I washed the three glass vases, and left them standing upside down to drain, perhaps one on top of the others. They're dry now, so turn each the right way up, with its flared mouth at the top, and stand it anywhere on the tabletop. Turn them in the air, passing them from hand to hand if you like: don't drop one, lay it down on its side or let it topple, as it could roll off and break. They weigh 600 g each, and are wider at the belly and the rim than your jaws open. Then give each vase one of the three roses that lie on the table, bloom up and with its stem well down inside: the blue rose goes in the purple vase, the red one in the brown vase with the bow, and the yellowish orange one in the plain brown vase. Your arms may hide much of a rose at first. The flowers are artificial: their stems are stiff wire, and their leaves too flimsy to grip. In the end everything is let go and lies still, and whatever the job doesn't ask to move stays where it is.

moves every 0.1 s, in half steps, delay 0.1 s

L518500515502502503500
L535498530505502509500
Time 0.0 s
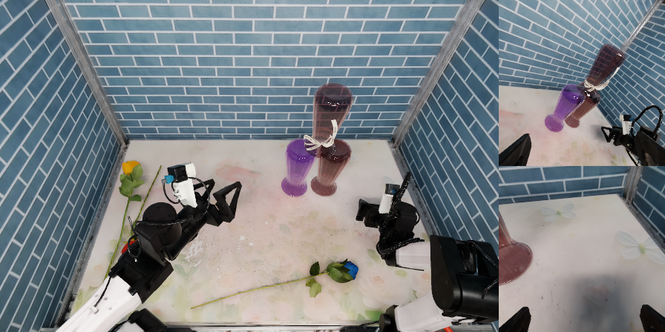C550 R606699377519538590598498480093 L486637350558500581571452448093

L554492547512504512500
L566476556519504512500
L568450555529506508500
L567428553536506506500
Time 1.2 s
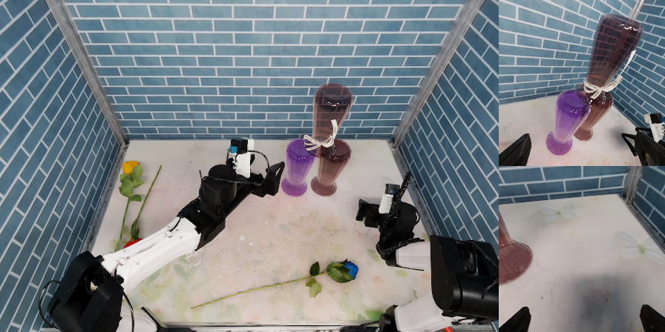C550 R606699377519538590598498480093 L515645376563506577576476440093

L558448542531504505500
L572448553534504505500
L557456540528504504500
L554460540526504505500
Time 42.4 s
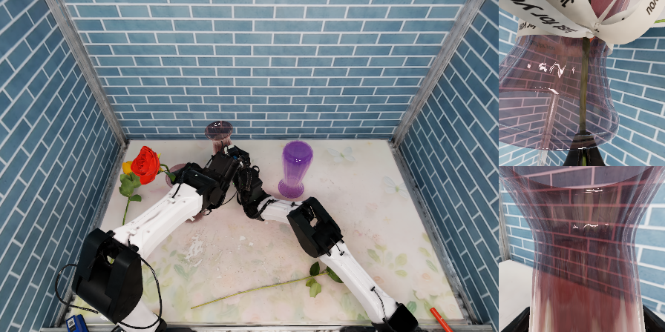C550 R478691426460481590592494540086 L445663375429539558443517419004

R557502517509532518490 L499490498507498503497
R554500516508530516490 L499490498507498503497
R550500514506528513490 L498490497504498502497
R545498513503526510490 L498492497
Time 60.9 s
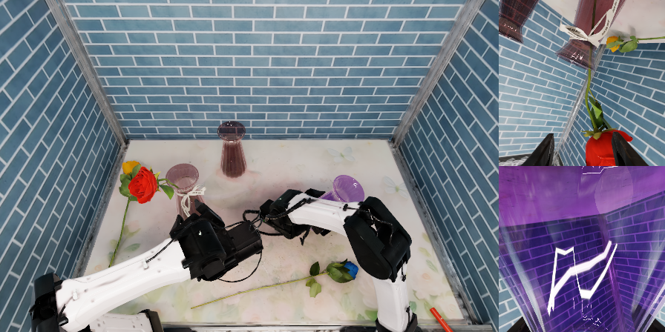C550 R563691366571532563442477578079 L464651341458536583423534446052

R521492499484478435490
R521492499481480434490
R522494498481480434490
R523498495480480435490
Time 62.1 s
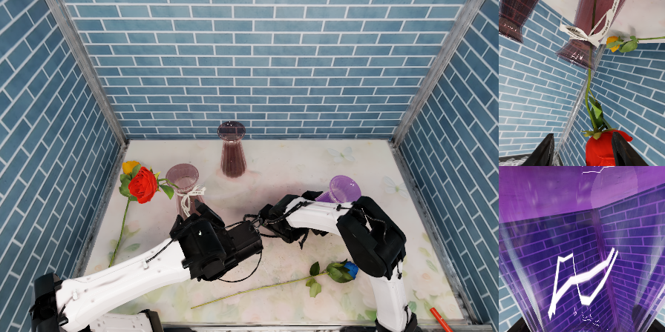C550 R562693368570523568436477574079 L464651341458536583423534446052

R524510486473492451490
R523508484473494460490
R520508483473498472490
R518506484478502483490
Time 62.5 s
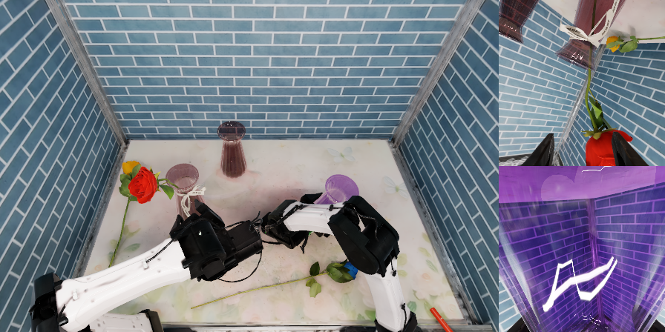C550 R564694368569514571430491571079 L464651341458536583423534446052

R513504487479504489490
R510502489484504493490
R508502490488504496490
R506500494492504498490
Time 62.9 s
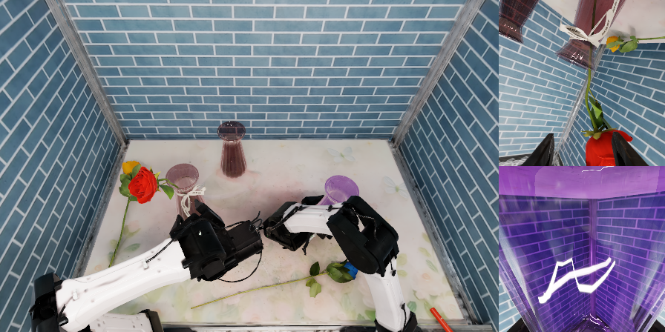C550 R565694366570515569430499571079 L464651341458536583423534446052

R503500498
R502498499
hold
hold
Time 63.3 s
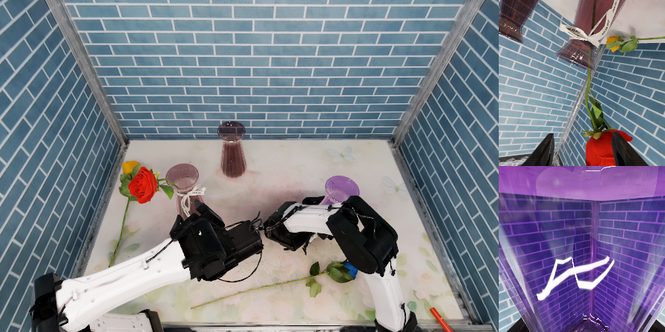C550 R566694366571516568431501572079 L464651341458536583423534446052

hold
hold
hold
hold
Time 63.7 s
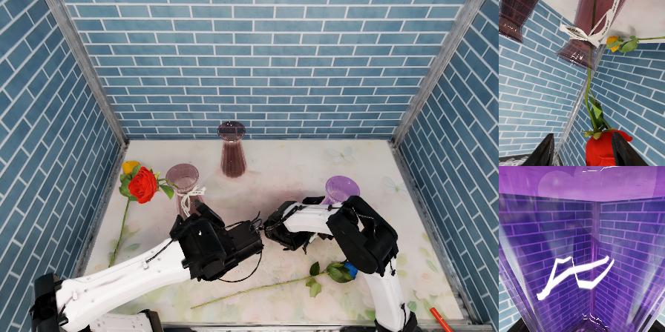C550 R566694365571516568431501572079 L464651341458536583423534446052

R500500500503500501515
R500500500503500501515
R498500501502498499513
R496498505
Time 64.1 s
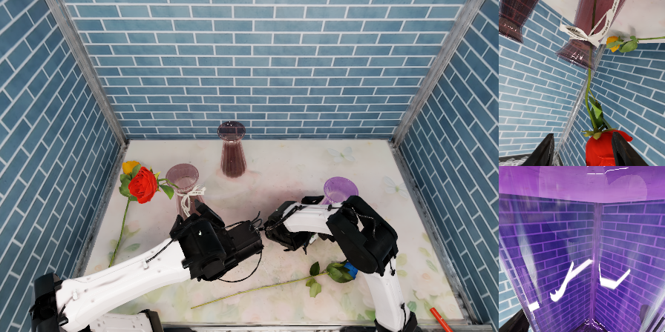C550 R566694365572517567432502573092 L464651341458536583423534447052

R494496506505496501500
R496496505505496501500
R496496505
R498494504
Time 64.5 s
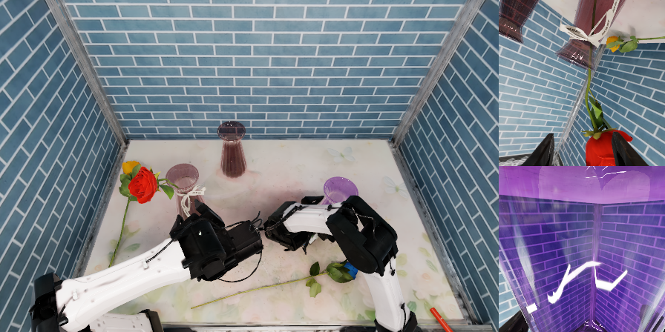C550 R566695365572518567432502573092 L464651341458536583423534446052

R494486501 L493488500501500495500
R490480499504496500500 L486474497504498488500
R487476494503494501500 L473450490509498476500
R485472490503492501500 L461428486512496465500
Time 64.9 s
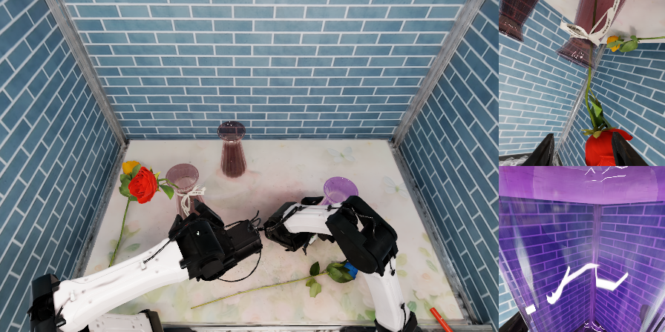C550 R566695365572518567431502573092 L463648341459536584424538447052

R476468484502490503500 L453420484513496459500
R472468477501486502500 L452422482511496461500
R476476480501488502500 L466450486506498471500
R475480471498488501500 L467454487504496472500
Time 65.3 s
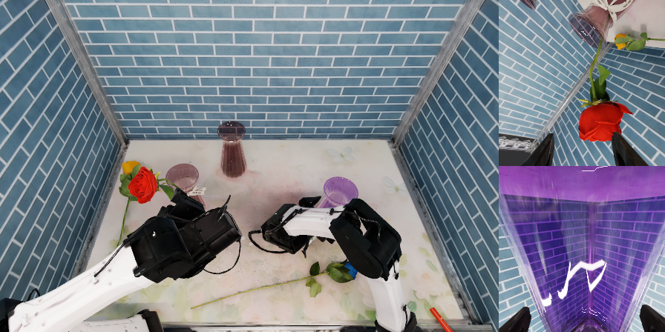C550 R563692362568518571427500569092 L455634339465535587437559450052

R469480465497486502500 L463452490505494469500
R475480466497488502500 L469460491502494473500
R470478450496484505500 L460456492505490466500
R469478437494482509500 L455458495503488463500
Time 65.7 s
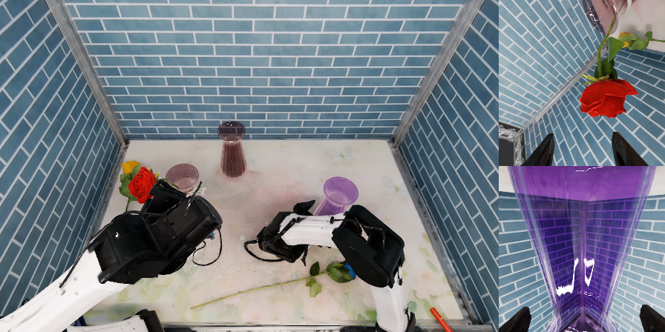C550 R558690359562518576423500563092 L450627338465536586446568450052

R463484424487484517500 L449458501504480456500
R462488422482490528500 L450458502503478454500
R472498430475500536460 L456470508503476454500
R480510435468508540460 L461480512501476455500
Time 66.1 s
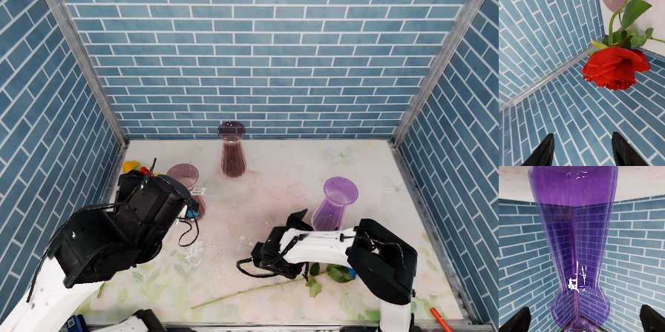C550 R550687348551527582416493554075 L437616337459540582472580447052

R482518443465512542478 L466492521498476454500
R479520450464512545500 L469498526498476454500
R474520453463512548500 L470502528501478451500
R470520455465512550500 L470506528502478450500
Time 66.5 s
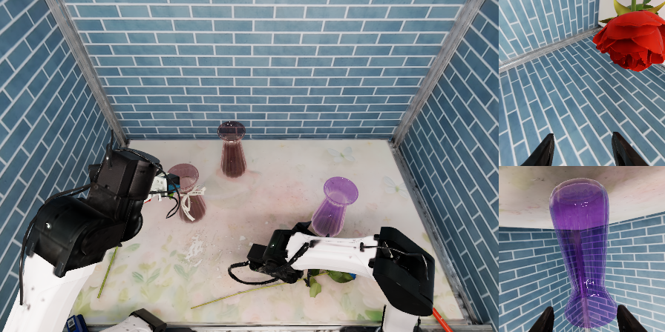C550 R548687341548545575420486559053 L428614339453548574494582444052

R467520457463512551500 L470510528504478449500
R464522456463512551500 L470512532504478449500
R462520457463512551500 L470520535504480449500
R462518460464512552500 L469526538506480447500
